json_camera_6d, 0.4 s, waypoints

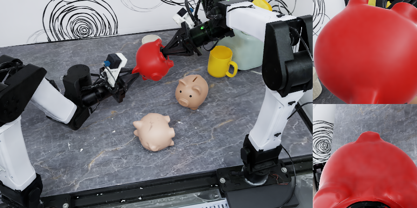R 35 -161 868, -85 32 42, 51 32 80, 8. L -70 -93 880, 77 -46 44, 62 68 -38, 20. Camera 780, 0 -65 -76
{"right": {"position": [0.035, -0.161, 0.868], "rotation": [-0.125, -0.890, 0.438, 0.513, 0.320, 0.796], "gripper": 0.008}, "left": {"position": [-0.070, -0.093, 0.880], "rotation": [0.124, -0.565, -0.816, 0.623, 0.684, -0.379], "gripper": 0.020}}

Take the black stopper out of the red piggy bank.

{"right": {"position": [0.031, -0.160, 0.872], "rotation": [-0.114, -0.885, 0.452, 0.523, 0.334, 0.784], "gripper": 0.007}, "left": {"position": [-0.070, -0.093, 0.880], "rotation": [0.124, -0.565, -0.816, 0.625, 0.683, -0.378], "gripper": 0.000}}
